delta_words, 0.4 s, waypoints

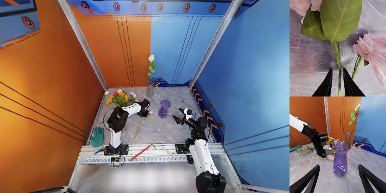R 266 660 369, -70 3 71, 71 0 70, 93. L -12 857 450, 17 97 15, 95 -12 -28, 26. Camera 878, -1 77 64, 100 1 0

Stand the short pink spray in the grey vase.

R right 1 up 25 near 25 ccw 9 open 1 L right 1 down 2 near 3 tipright 1 close 1
